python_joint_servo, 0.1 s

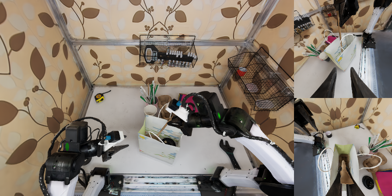R joints 49 73 95 -63 -17 -12, 175 -28 368, 26 74 -62, 94 -34 -2, 6. L joints -4 37 71 -80 53 53, 98 164 344, 37 -83 -43, -93 -32 -19, 30. Camera -120 68 893, 63 1 -77, 1 -100 0
right.servo_j([0.856, 1.277, 1.665, -1.093, -0.296, -0.216])
right.gripper.move(0.006)
left.servo_j([-0.066, 0.654, 1.232, -1.391, 0.929, 0.919])
left.gripper.move(0.030)

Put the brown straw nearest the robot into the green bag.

right.servo_j([0.895, 1.274, 1.545, -0.951, -0.240, -0.180])
right.gripper.move(0.004)
